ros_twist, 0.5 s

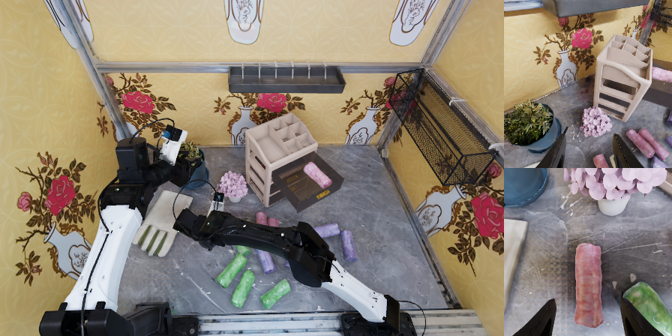R 309 170 74, 64 1 -76, -13 -98 -12, 61. L 367 216 345, 77 -54 -35, -57 -82 0, 45. Camera -140 63 885, 65 -2 -76, -2 -100 1

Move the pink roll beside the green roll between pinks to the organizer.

right_twist: {linear: {x: 0.032, y: 0.009, z: -0.068}, angular: {x: 0.01, y: 0.00, z: 0.02}}
right_gripper: {position: 0.062}
left_twist: {linear: {x: 0.000, y: 0.000, z: 0.000}, angular: {x: 0.00, y: 0.00, z: 0.00}}
left_gripper: {position: 0.045}
